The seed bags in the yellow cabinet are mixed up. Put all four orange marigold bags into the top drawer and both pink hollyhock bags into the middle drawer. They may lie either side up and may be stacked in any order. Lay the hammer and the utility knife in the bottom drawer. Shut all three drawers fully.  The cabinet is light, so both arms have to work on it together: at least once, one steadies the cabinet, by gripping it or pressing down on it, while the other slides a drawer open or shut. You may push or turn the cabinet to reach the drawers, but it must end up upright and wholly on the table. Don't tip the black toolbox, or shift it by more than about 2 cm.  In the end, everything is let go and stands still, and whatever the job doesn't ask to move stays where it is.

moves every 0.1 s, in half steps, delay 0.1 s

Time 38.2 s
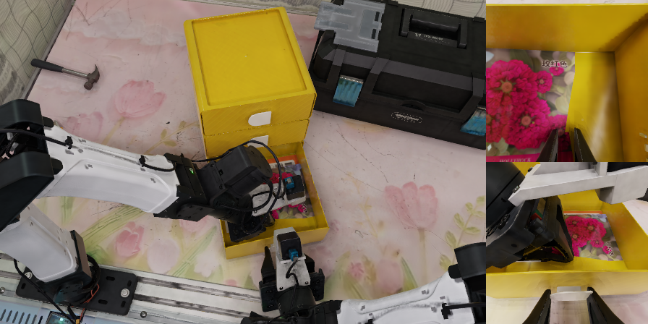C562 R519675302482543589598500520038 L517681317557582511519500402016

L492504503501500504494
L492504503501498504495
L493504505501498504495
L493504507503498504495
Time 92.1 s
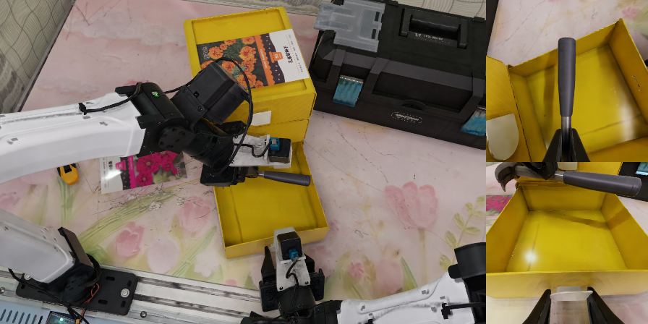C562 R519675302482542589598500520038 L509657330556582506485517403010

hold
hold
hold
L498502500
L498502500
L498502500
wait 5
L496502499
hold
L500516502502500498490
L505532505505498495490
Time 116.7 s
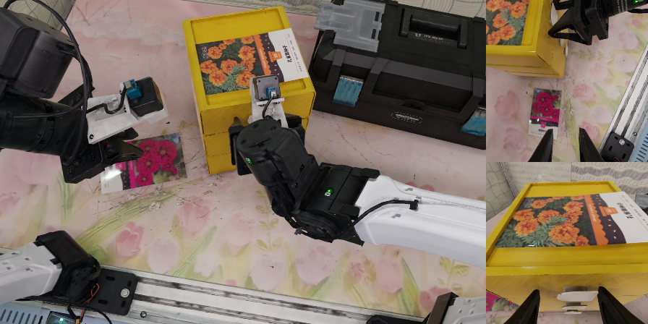C562 R508636345479540589597503522061 L467619320550581532530519406027

R520512487494504489500
R520508489496504490500
R518506489497504492500
R516506489497504492500
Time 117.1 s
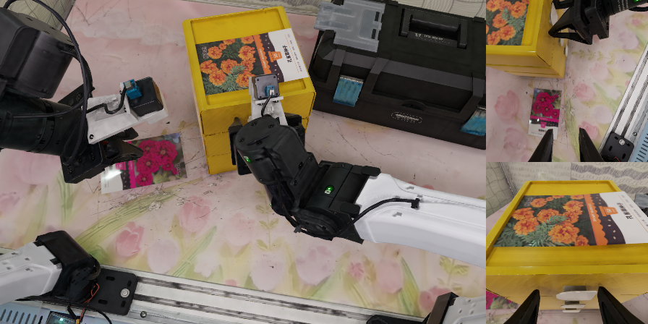C562 R508636345479541589598501522061 L467619320550581532530519406027

R516502489499504494500
R513498494
R512494496
R506498497
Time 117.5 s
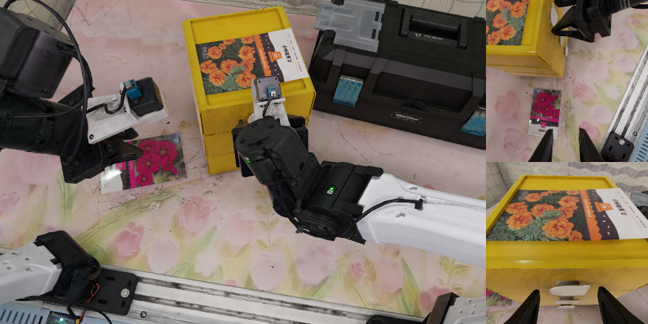C562 R510637344482543588598499521061 L467619320550581532530519406027

R502504498
R500506498
R500506498
R498506498
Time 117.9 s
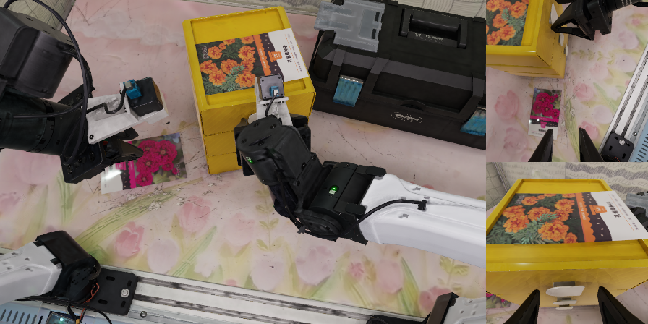C562 R511636344483542589598499519061 L467619320550581532530519406027

R498506498
R498506498
R500506498
R500504500
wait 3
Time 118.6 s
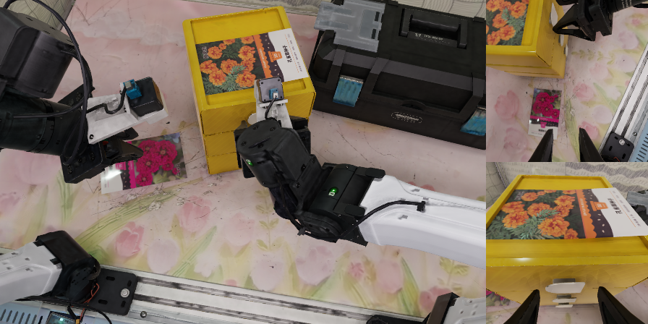C562 R511637344483543589598498520061 L467619320550581532530519406027

R495498507
R492498511
R490498516500498502495
R489498518500498502495
R485498521500498500494
R486498525
R485496523500498502471
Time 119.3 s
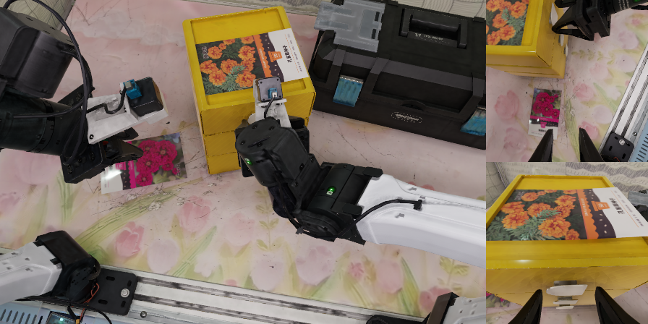C562 R510638345483543589598498520055 L467619320550581532530519406027

R488492516500498502473
R490492512500498502486
R492492513500500502490
R492492513500500500490
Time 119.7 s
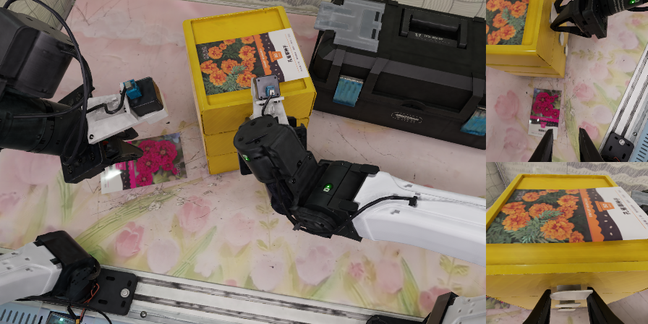C562 R510638345482543588598499520038 L467619320550581532530519406027

R492490513500498500490
R494492513
R495492509
R495492507
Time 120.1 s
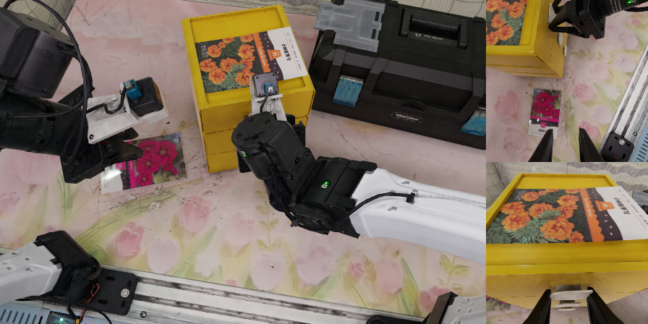C562 R509638346483544588598499520038 L467619320550581532530519406027

R497492505
R497492505
R496492503
R496492501
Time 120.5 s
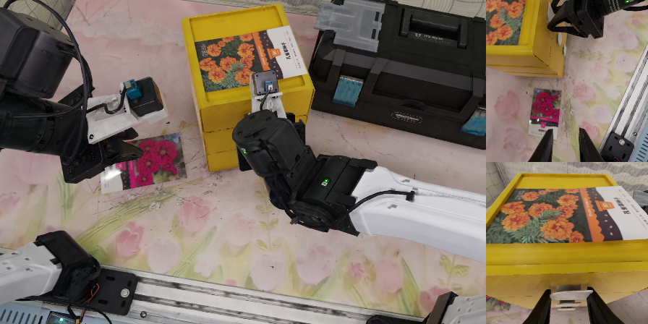C562 R509638347482544588598499520038 L467619320550581532530519406027

R505494479502502502490
R515496457502504500490
R522498438
R529498418502506500490
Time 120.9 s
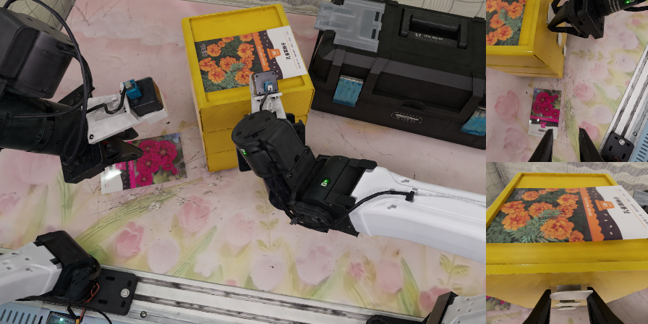C562 R509638346483544588598499520038 L467619320550581532530519406027

R534498411
R535500413
R535500415
R537500417
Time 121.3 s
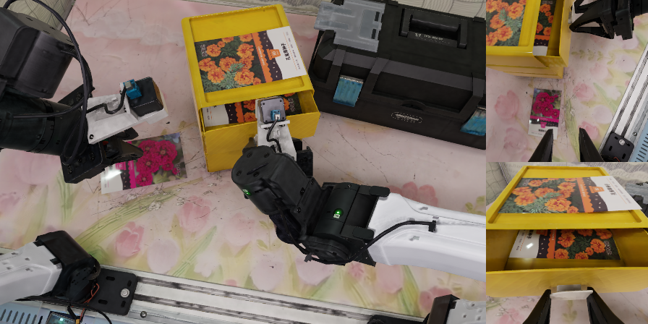C562 R511638336483544588598499520038 L467619320550581532530519406027

R537500417502506500490 L531498503495498495500
R537500417502506500490 L562496506491496491500
R540500419504506499490 L602498504486500490500
R542502420504506499490 L623502508483500493500
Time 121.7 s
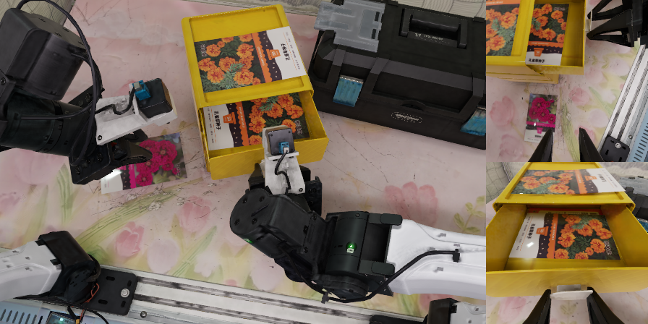C562 R513638324483544588598499519038 L470618319552580529527516405027

R544502420504506501490 L631504509483500493500
R544500422504506501490 L629502510483500493500
R534498424504502501490 L610502506487500494500
R523496427502498502490 L592500503489500496500
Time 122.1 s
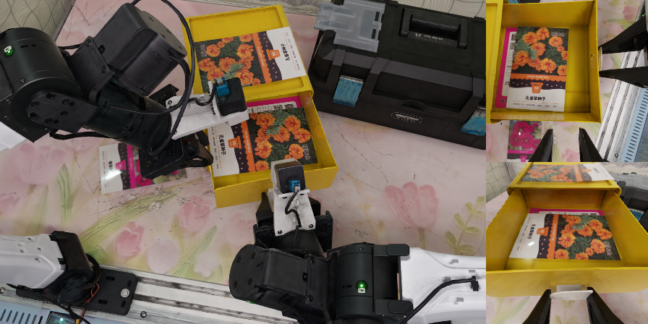C562 R516638310483543588598499519038 L493621319554583515520504402027

R518496448 L557498501493498495500
R513496469 L529498501495498497500
R510496484 L510500500
R508496489 L506498501
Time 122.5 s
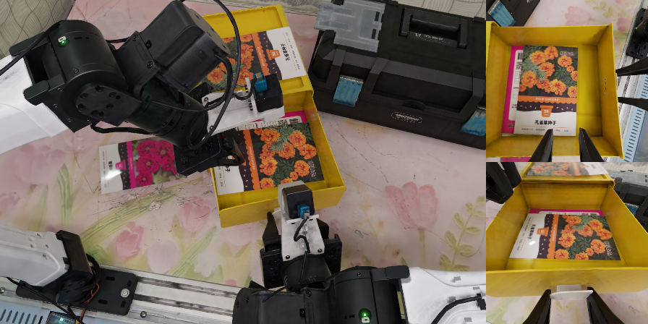C562 R518638304483543588598499520038 L502621319555583512519501402027

R507496491 L504498501
R507496491 L504500501
R507496493 L504502501
R507496493 L502502502
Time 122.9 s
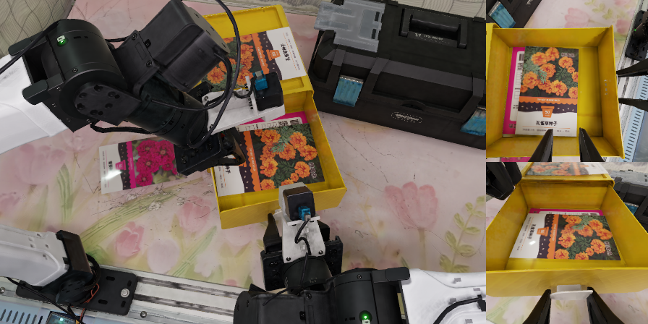C562 R518638303482543588598499520038 L502621319556582512520501402027

R505496495
R506496499
R504496501
R504496501
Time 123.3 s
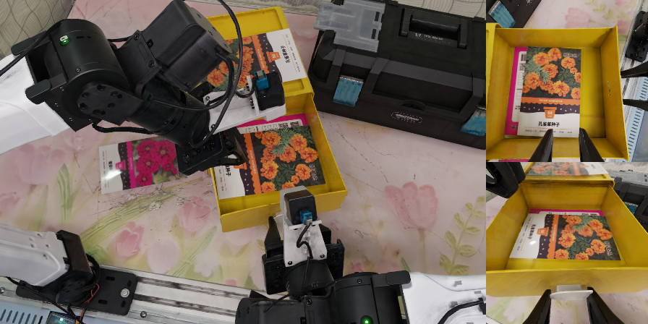C562 R518638302482543588598499521038 L502621319556582512520500402027

R502496502
R503496504 L526520498501500496500
R503496504 L550540496505502493500
R503496504 L561570486503504495500
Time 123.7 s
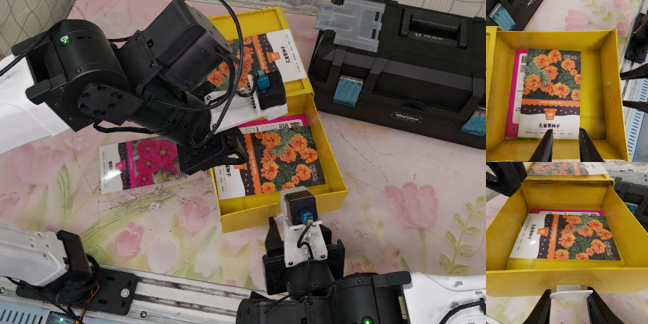C562 R518638302482543588598499521038 L503621319556582512520500402027

R503496504 L558594485502504502500
R501498504 L543582493
L529566501504498501500
L520548509
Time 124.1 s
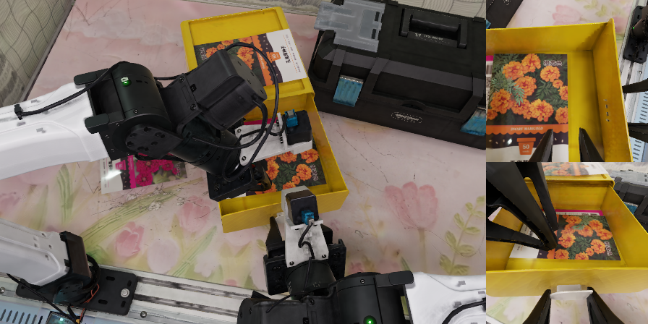C562 R519638302482544588598499521038 L512633315557582508515499401027

L514546510
L507554507503498504500
L503562504501498506500
L498548502501498506500
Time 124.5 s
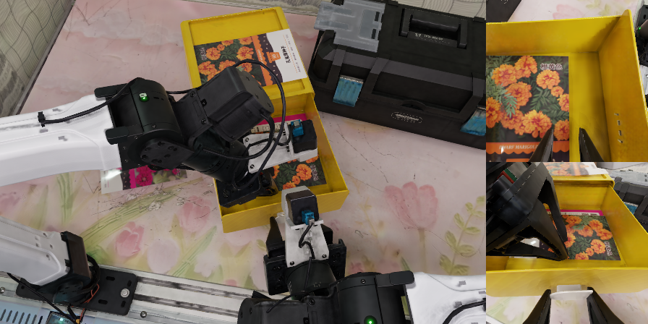C562 R519638302482544588598499521038 L515638316558581509516500401027

L496532503
L496518503
L494516501
L492518501
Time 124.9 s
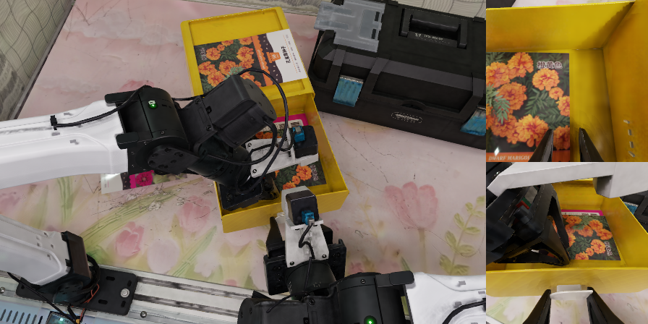C562 R519638302482543588598499521038 L515642316558581509516500401027

L492520499501498506500
L492518501
L494512501
L494510501
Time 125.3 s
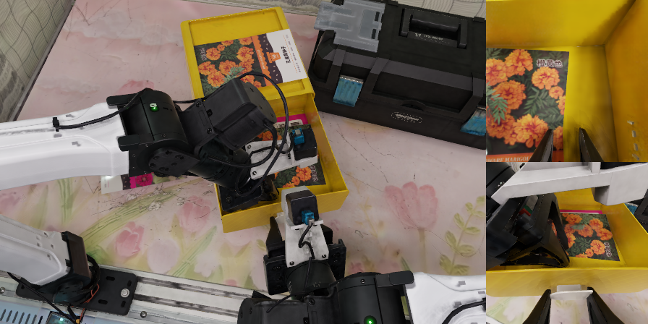C562 R519638302482543588598499521038 L515643316557582509516500401027

L494508501
L494508501
L494508499
L496506499
L496506499498500502495
L496506499498500502495
L496506499498500502493
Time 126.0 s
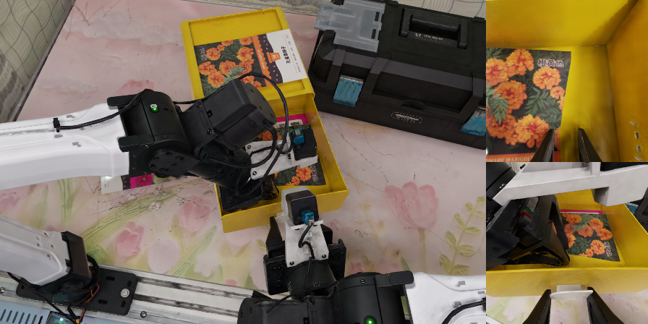C562 R519638302482543588598499521038 L515644316557582511517501401023

L495506497498502502493
L495506495496502503493
L495506493496502503493
L494506491496504503494
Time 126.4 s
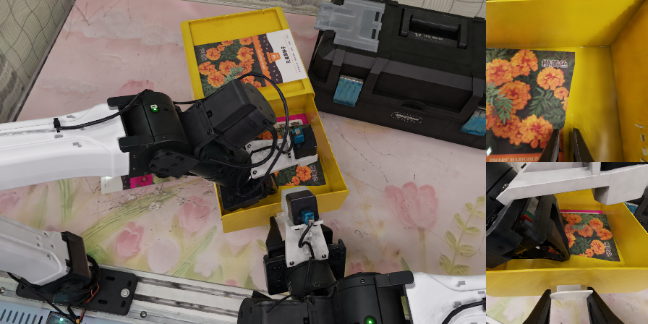C562 R519638302482543588598499521038 L515644317557581512517502402014

L495506493496502503495
L493506495499502504495
L493504497499502504495
L493504497499502504495
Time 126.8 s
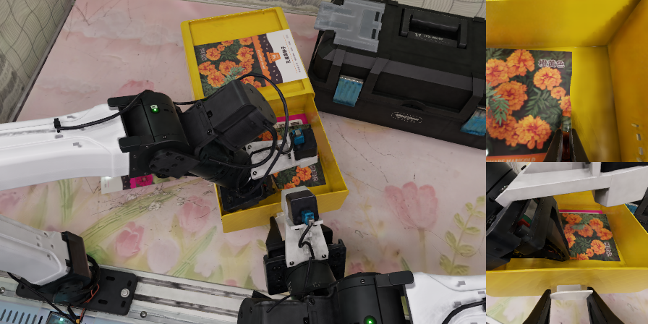C562 R519638302482543588598499521038 L515644316557581511517501401009

L495502497498500502495
L497502496498502502506
L495502497
L496502499
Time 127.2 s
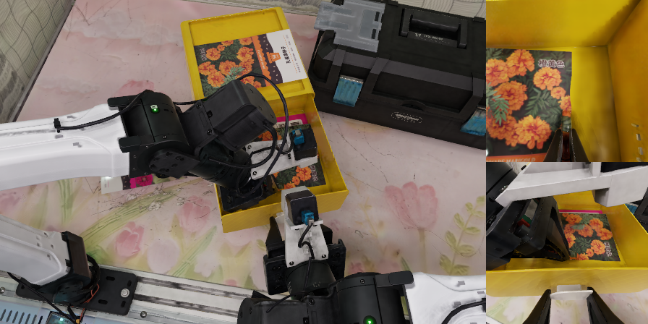C562 R519638302482543588598499521038 L515644316557581511517501401009

L497502496
L497502496
L497502496
L497502496
L497502496
L492462499498496502500
L486422500498490502500
L486386500500488500500
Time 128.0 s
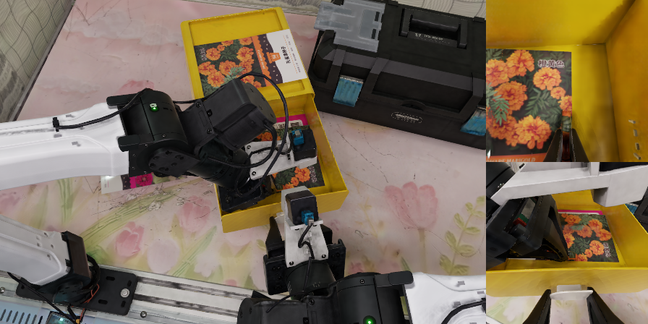C562 R519638302482543588598499521038 L514642316556583509516501401009

L488366504502488498500
L488366514504490497500
L490368524506494497500
L490382552509496494500
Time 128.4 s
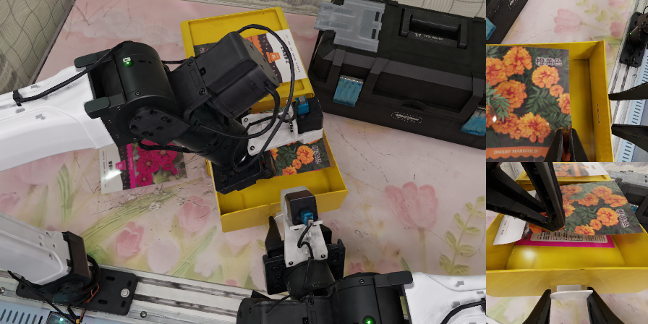C562 R518638302481543588598499521038 L513625315554583508517498402009

L494392576511500490500
L497416606512500488500
L503434619514504486500
L502452623514504486500
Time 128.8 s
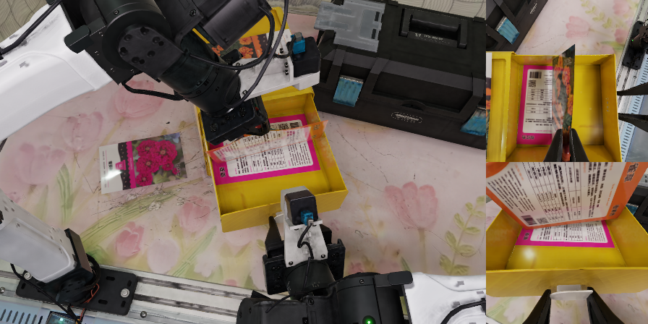C562 R518638302481543588598499521038 L510613326552585509520498402009

L504456625518506483500
L502462625519506483500
L502464625521506482500
L502474625521506482500
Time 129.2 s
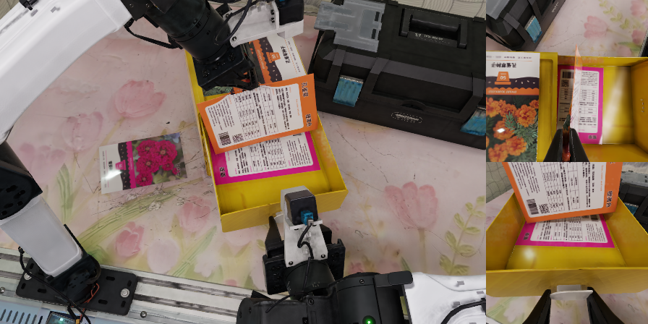C562 R518638302481543588598499521038 L507612342551585508522496402009

L502480623521506482500
L499488622522506484500
L499490622524504486500
L501492619524504486500
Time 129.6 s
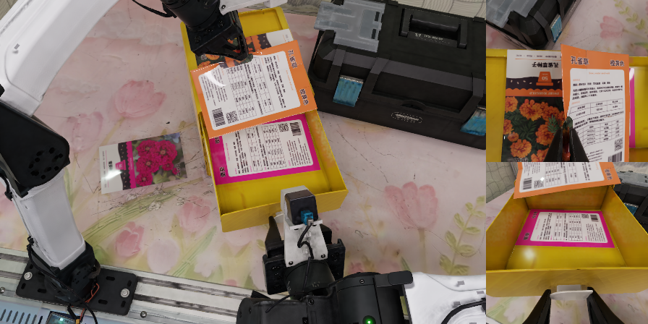C562 R518637302481543588598499521038 L503616361552585507522495402009

L501494617524502488500
L501500605522500488500
L499504595523498490500
L505490570522500488500
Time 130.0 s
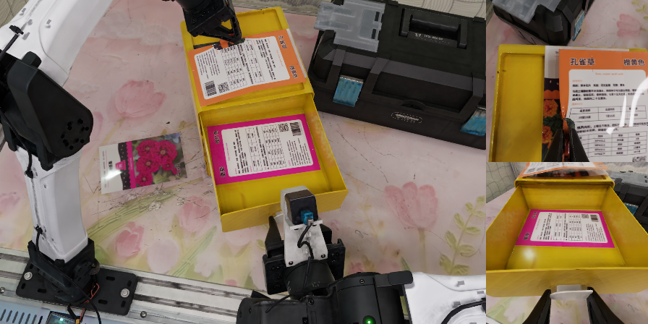C562 R518637302481543588598499521038 L500622374552585507522495403009

L513476557524500488500
L516470550526500488500
L516470550527500490500
L514470550527498490517
